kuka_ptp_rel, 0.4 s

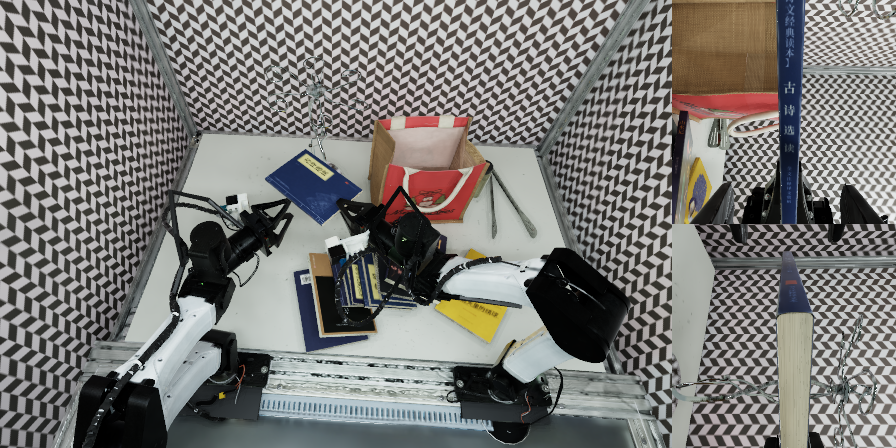R joints 51 90 40 50 1 -91, 295 57 236, 64 77 0, 0 1 100, 9. L joints -7 44 15 29 33 -89, 276 178 235, 76 -65 -1, 1 0 100, 46. Camera -170 45 867, 55 3 -83, 6 -100 0

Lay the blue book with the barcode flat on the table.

R: GRIP(0.0)
L: PTP_REL {A1 -0.16, A2 0.19, A3 -0.05, A4 0.30, A5 -0.18, A6 0.00}
L: GRIP(45.8)
